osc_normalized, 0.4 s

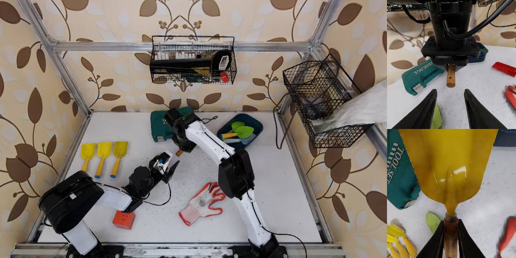R 419 -23 116, 32 0 -95, -60 -77 -20, 21. L 339 33 132, 81 -56 -15, -58 -79 -21, 53. Camera -132 -63 889, 64 1 -76, 0 -100 -1

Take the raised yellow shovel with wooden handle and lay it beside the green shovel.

[0.004, 0.000, -0.005, 0.000, 0.000, 0.000, 1.00, 0.008, -0.004, -0.006, -0.008, -0.004, -0.002, -0.15]
